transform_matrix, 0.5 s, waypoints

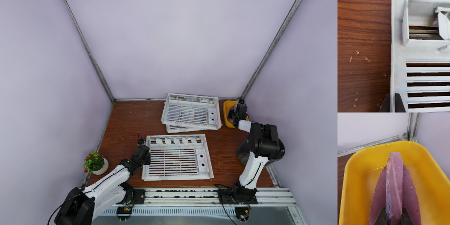R 535 -429 87, 79 -30 -54, -36 -93 0, 18. L 222 220 41, 58 -7 -81, 1 -100 9, 5. Camera -112 53 891, 63 2 -78, 0 -100 -2
right matrix: 0.501 -0.363 0.786 0.535 -0.199 -0.932 -0.304 -0.429 0.842 -0.004 -0.539 0.087; gripper: 0.018
left matrix: 0.815 0.008 0.579 0.222 0.060 -0.996 -0.070 0.220 0.576 0.092 -0.812 0.041; gripper: 0.005

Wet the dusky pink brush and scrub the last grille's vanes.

right matrix: 0.488 -0.340 0.804 0.539 -0.192 -0.940 -0.280 -0.429 0.851 -0.018 -0.524 0.073; gripper: 0.000
left matrix: 0.816 0.009 0.578 0.222 0.060 -0.996 -0.069 0.220 0.575 0.091 -0.813 0.041; gripper: 0.000
